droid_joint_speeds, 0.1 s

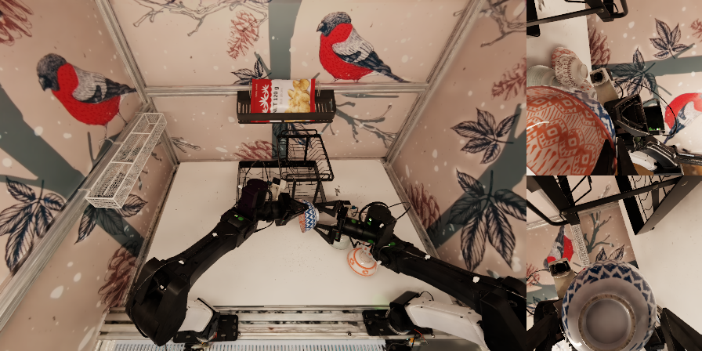R joints 25 66 27 29 -35 97, 275 -68 210, 48 86 -15, -28 -1 -96, 88. L joints -34 79 55 7 43 -71, 276 -18 262, 20 -95 -24, -5 -26 96, 4. Camera -107 112 855, 66 -1 -75, -3 -100 -2

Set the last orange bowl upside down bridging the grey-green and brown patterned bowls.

[-0.01, -0.01, 0.00, -0.02, 0.04, 0.04, 0.50, 0.01, 0.00, 0.00, 0.00, 0.00, 0.00, 1.00]
